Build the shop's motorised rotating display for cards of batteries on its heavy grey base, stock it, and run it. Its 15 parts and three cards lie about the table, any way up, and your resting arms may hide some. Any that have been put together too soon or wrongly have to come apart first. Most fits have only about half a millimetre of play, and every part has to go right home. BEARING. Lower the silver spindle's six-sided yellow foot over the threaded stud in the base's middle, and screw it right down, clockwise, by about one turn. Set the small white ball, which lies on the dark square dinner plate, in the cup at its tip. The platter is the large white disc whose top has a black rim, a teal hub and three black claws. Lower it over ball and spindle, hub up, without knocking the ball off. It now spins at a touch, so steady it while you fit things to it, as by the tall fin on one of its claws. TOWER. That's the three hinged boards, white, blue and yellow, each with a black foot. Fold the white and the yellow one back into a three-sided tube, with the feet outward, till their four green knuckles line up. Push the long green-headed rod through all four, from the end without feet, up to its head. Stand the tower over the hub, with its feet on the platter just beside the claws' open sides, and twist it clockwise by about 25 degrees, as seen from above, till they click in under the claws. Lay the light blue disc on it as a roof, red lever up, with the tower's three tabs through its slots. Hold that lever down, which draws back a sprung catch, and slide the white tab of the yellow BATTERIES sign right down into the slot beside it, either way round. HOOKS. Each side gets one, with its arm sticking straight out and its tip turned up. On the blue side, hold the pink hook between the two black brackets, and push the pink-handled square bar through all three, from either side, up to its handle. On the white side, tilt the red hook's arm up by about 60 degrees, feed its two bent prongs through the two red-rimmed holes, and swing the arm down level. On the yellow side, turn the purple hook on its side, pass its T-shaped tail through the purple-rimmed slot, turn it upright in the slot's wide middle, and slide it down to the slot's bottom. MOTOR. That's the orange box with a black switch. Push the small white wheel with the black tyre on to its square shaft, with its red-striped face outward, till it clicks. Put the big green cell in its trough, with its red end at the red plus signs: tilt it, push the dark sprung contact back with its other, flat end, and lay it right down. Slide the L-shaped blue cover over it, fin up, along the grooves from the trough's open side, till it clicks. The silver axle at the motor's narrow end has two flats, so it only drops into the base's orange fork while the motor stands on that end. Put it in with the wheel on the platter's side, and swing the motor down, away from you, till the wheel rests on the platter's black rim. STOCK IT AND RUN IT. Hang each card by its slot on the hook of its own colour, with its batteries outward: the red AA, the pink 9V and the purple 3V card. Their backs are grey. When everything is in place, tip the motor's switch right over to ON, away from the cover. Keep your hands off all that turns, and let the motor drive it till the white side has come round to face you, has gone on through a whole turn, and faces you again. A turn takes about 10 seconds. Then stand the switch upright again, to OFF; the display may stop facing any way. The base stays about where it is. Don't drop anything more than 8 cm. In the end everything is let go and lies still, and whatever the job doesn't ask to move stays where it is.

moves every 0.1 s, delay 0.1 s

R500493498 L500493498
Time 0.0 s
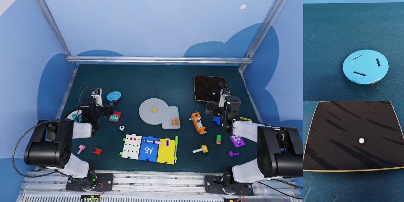C554 R587691380507559581599504488093 L433689386509546588600498492093

R500486496 L500486496
R498467488498499500500 L502469487498500500500
R496449481498499500500 L503454480496500500500
R494436471495498500500 L506445469489500501500
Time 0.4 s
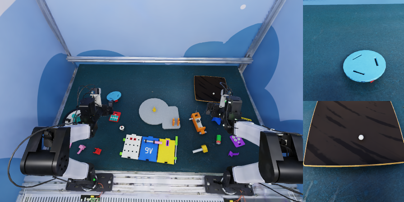C554 R587687377507560579599504488093 L433684384509546588600498491093

R493439459489498499500 L508447459482500501500
R490450447482497499500 L508460447474499501500
R490459439477497499500 L505473438468497501500
R492464435474497499500 L504480433464496501500
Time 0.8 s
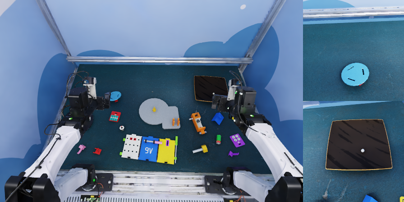C554 R584661369505561579599504491093 L436657376510549587599498489093

R493463433474498498500 L503478430464496502500
R493462431475498498500 L502474428465496502500
R493461430475499498500 L500472427466495503500
R496462431476499498500 L499474430467495503500
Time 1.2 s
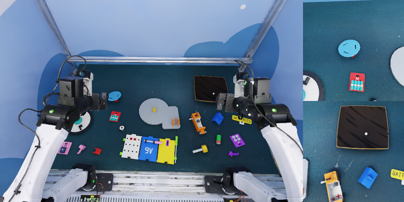C554 R579644354501573568600503495093 L439641359510568573599497490093

R497465435477500497500 L498477432469495504500
R500480446479501497500 L495488444473495504500
R502491456482501497500 L493496454477495504500
R506501469487503497500 L491505467483495504500
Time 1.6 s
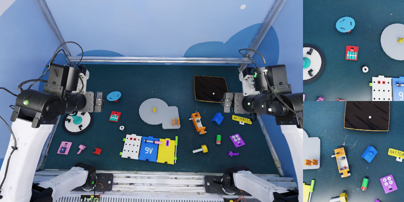C554 R575629340499582557600503498093 L441629344509581557599496491093

R506503480491502498500 L492506478489496504500
R505503487495502498500 L494506486493497503500
R504500492498502499500 L495503492496497502500
R503498495 L496501495498498502500
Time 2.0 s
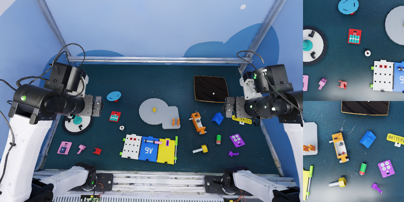C554 R576630335500587549600501497093 L439631339505588548600497493093

R503498496 L496500496499498502500
R503497497 L497499497
R502497498 L498499498
R501498499 L499499499
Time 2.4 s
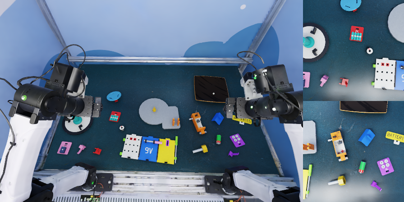C554 R576630334501588548600501496093 L439631338503588547600499495093

hold
hold
hold
hold
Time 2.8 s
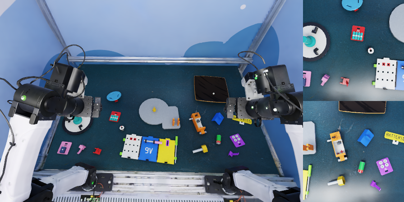C554 R577630334502587549600501495093 L438631338503588547600499495093

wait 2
L504501506500502499500
L508502511501503499500
L518505522502506498492
L526508530504509498492
L529511534504509498500
L531514535505510497493
L533513536506511497493
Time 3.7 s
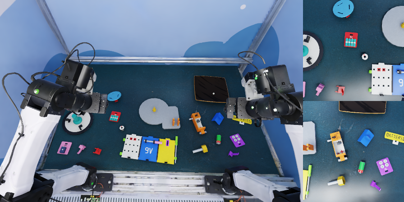C554 R577630334502587549600501495093 L445633345506588547599499489084

L536512535507512496500
L530508529506510496500
L532510528506510496493
L535512527506511496493
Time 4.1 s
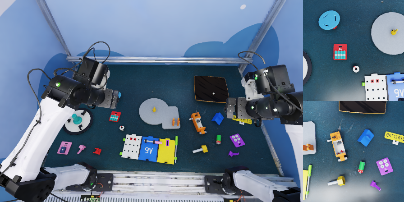C554 R577630334502587549600501495093 L454638353512586550598498480078

L541516528506513496500
L534513523505511497500
L534513522505510497493
L537513521506511496493
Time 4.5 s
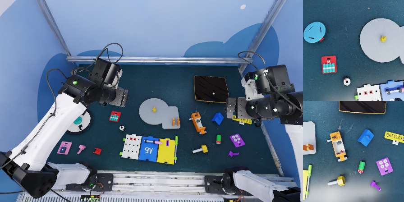C554 R577630334502587549600501496093 L464642360518584551596497471071

L542518522506512496500
L535516519505511497500
L536515517505511496493
L539515515506512495493
